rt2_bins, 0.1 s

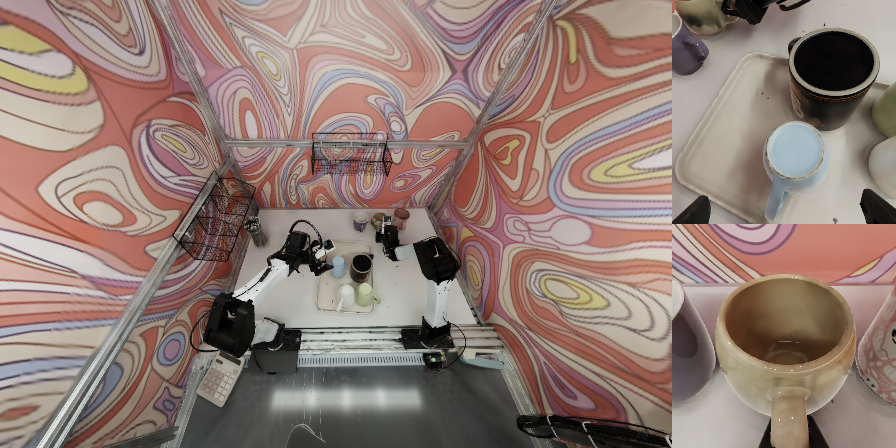R 527 -200 62, 90 0 -44, 0 -100 0, 16. L 293 100 164, 33 -71 -62, -93 -35 -10, 92. Camera -121 71 903, 63 -1 -77, -1 -100 1

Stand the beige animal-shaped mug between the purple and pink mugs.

0 128 128 128 128 128 128 254 128 128 127 129 127 127 0
